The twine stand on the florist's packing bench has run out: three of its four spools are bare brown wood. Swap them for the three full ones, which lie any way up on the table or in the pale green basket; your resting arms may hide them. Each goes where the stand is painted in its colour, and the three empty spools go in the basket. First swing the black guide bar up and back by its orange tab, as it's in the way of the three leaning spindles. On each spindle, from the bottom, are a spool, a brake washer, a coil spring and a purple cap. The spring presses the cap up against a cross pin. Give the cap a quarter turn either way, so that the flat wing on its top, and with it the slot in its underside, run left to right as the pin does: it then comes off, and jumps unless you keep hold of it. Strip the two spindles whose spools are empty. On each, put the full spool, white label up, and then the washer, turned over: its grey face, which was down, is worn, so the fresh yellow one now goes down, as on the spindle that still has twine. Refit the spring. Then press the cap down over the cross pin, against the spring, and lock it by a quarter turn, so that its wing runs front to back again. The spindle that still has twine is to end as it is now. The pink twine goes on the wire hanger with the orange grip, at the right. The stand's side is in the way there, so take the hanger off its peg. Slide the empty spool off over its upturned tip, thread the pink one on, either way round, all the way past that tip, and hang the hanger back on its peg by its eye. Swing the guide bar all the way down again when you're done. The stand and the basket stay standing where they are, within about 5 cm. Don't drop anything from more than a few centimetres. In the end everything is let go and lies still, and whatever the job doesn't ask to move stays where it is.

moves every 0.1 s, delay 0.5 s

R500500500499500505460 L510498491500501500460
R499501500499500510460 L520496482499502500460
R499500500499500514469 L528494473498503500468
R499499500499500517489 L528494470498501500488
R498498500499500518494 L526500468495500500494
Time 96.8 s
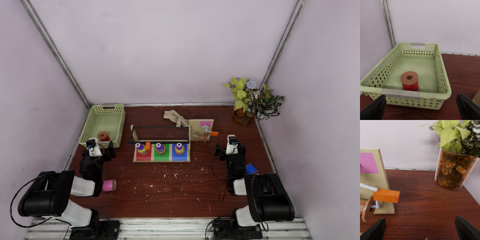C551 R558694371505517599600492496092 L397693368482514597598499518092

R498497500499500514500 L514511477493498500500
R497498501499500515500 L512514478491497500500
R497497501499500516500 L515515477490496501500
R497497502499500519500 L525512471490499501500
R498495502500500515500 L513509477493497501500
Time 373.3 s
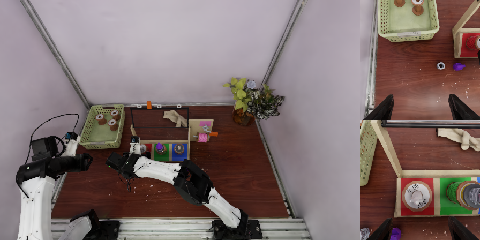C551 R448698356503563577600498498073 L394672334500582557600500500072

R539501467481508506500
R538504469481508506500
R536508469481508506500
R536512468481508506500
R533513468482507506500
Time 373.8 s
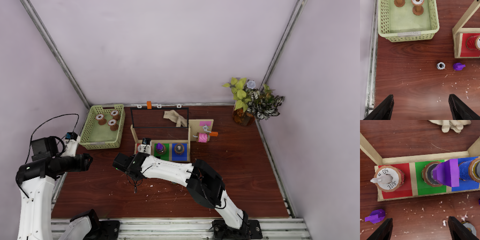C551 R462697346508575566599499489073 L394672334500582557600500500072

R531515469483507507500
R528516471484507508500
R524515475485507508500
R516515483488505507500
R507514490491504507500
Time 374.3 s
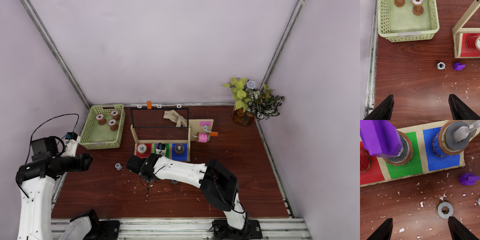C551 R477703337512586549598498480073 L394672334500582557600500500072

R503513494494502506500
R501510495495502506500
R500505496496501505500
R499504497496501504500
R499503497497500503500
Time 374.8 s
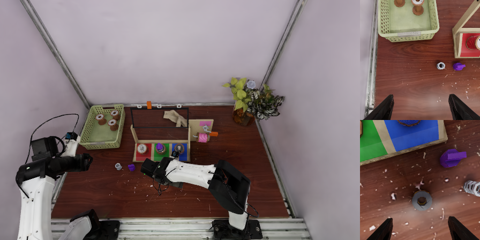C551 R489712329513593535596496473073 L394672334500582557600500500072

R500505497496500502500
R502507496496500501500
R502509497496500501500
R503510496496499500500
R502508495495499500500
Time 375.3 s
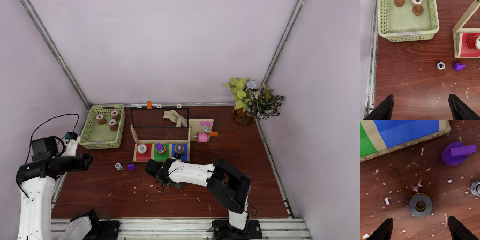C551 R490717330510594533596500471073 L394672334500582557600500500072

R501505495496499500500
R501502494496499500500
R502502494496499500500
R503502493495499499500
R503502493495499499500
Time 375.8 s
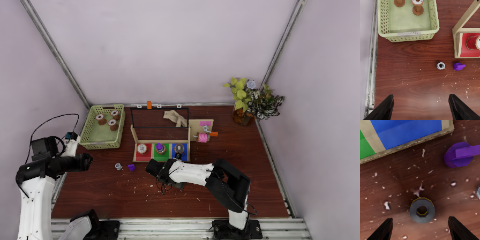C551 R490719331509594533595501470073 L394672334500582557600500500072

R503501493496499499500
R503501495497499499500
R503500497
R502500498
R502499499
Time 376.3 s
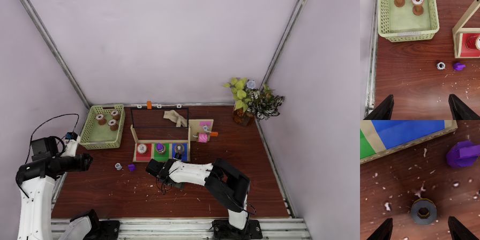C551 R489720331508594533595502470073 L394672334500582557600500500072

hold
hold
hold
hold
R499498501
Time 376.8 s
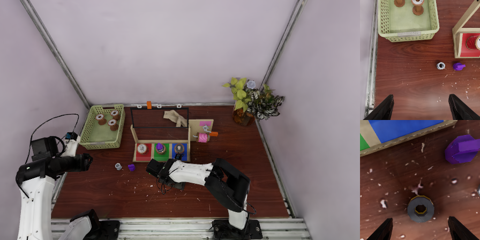C551 R490720329509595530596500471073 L394672334500582557600500500072

R499498501
R499498501
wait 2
R499505503
R499512505
R500516506
R499520507
R498517505
R498513503
R497508502
R498506501
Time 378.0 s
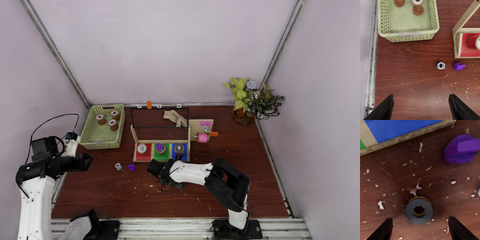C551 R491721330509595529596500471073 L394672334500582557600500500072

R499506501
R499506501
R500506501500499499460
R500504500500499499460
R500502500500499500460
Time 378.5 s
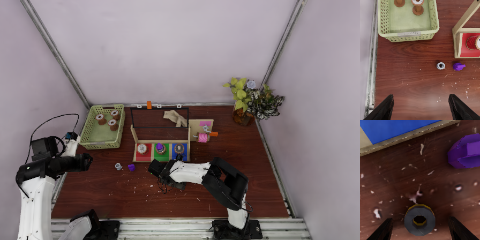C551 R491724331508595530596501470073 L394672334500582557600500500072

R500501500500500500461
R500501500500500500462
R500501500500500500462
R500490499
R499478498
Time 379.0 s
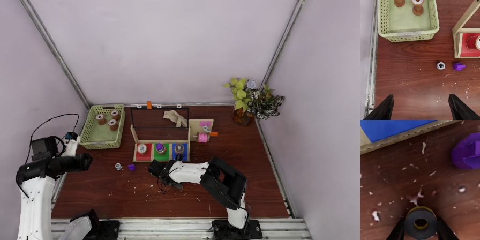C551 R490726331509595530596500471039 L394672334500582557600500500072

R495463500502496499490
R490448503504492499490
R482435508507486500490
R480430510510481498490
R478433511511477496490
R478437512512476494490
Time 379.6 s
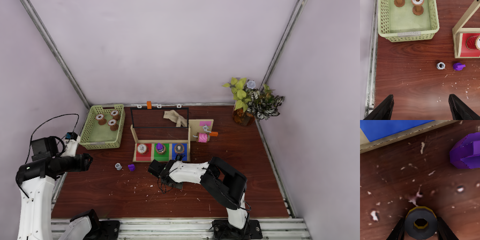C551 R491726331509595529596500471039 L394672334500582557600500500072

R474442516512475494490
R470446520512475494490
R467458523511477493490
R468471524510479492490
R471479522509482492490
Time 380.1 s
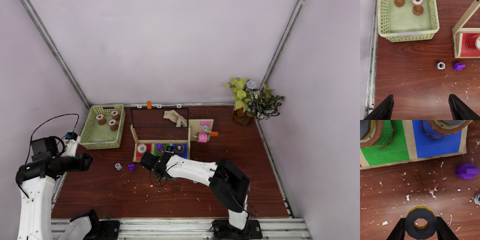C551 R482706334504593537599500489039 L394672334500582557600500500072

R469481522508483494490
R466479524509484496490
R464479524509484497490
R465481524509485497490
R468482522508486497490
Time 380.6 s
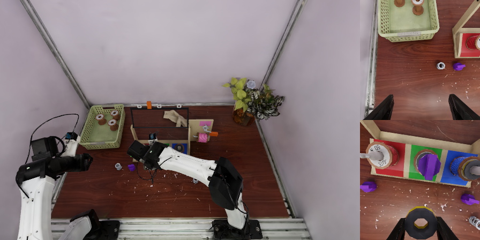C551 R469691343496588548598495517039 L394672334500582557600500500072

R472483520507488498490
R481485515506491498490
R486490514505493499490
R489493512504495499490
R489495513504496500490
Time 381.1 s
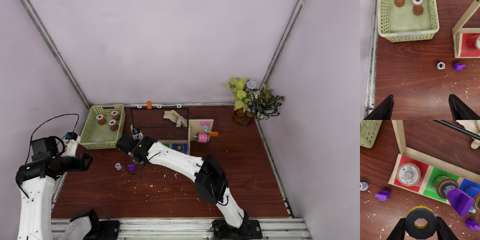C551 R455688351490584554593488536039 L394672334500582557600500500072

R490494511504497501490
R493494509503498502490
R493493509504499503490
R493494509504500504490
R493497508503500504490
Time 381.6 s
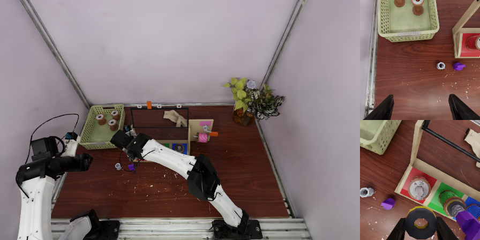C551 R448688356487582556588483545039 L394672334500582557600500500072

R494500507503500503490
R496500506502500503490
R496498505502501502490
R496495504502501503490
R495493503502501503490
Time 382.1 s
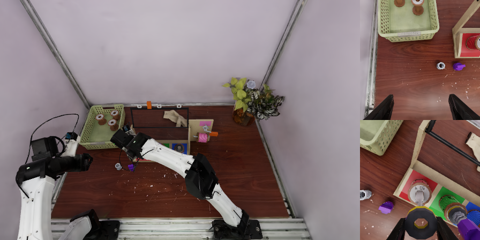C551 R447689358487582556586482547039 L394672334500582557600500500072

R495492503502501503490
R495492503502501503490
R496492503502500503490
R496492503502500503490
R497494502
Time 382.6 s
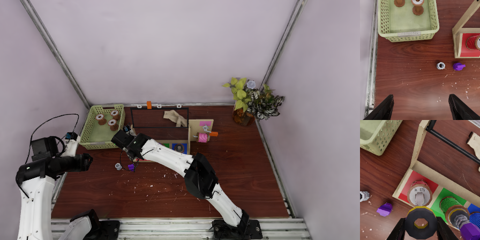C551 R447691359487582556586481547039 L394672334500582557600500500072

R498495502
R499495501
R500496501
R501497500
R501498500
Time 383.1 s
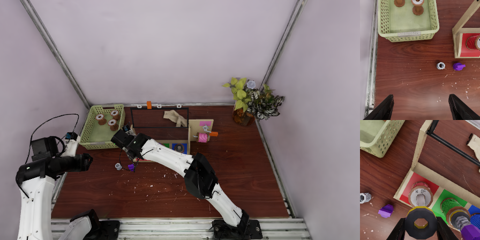C551 R447690359486581557587482547039 L394672334500582557600500500072

R501498500
R501498500
R501498500
R501498500
R501498500
R501498500
R501498500
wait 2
R501500500499500499490
R501502500
R501505501
R501509501
R501512502
R500514502
R500516502
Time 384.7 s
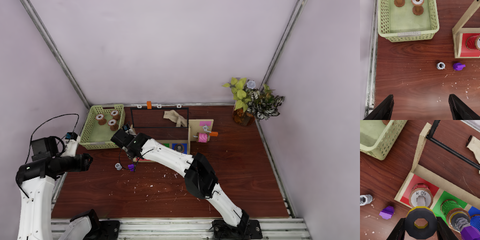C551 R446689360485580558587483546039 L394672334500582557600500500072

R499516501
R499515500
R499514499
R499513499
R500512499498500498490
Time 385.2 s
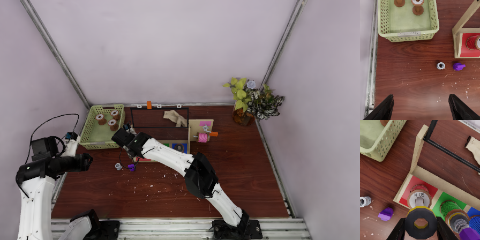C551 R446690361485580558587483546039 L394672334500582557600500500072

R500512499498500498490
R500512499498500498490
R500512499498500498490
R500511499498500498490
R500511499
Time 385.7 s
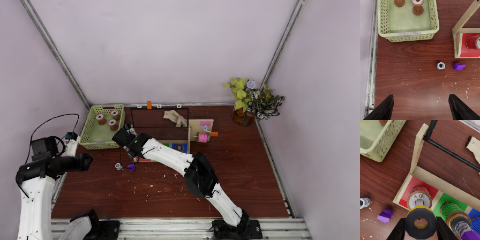C551 R446691362485580558587483546039 L394672334500582557600500500072

R500509499
R500504499
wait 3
R499498499
R499498500
R499498500
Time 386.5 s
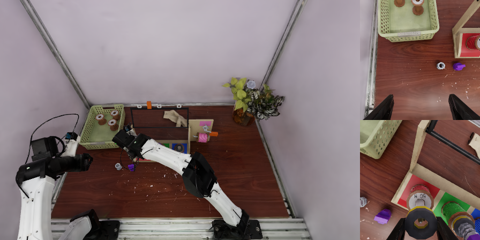C551 R446694362486581557587482546039 L394672334500582557600500500072

R499498500
R499498500
R499498500
R499498500
R499500501
R498502501
R498503502
R498505503
R498507504
R499509504
R499509503
R499510501
R500511500
R500511500
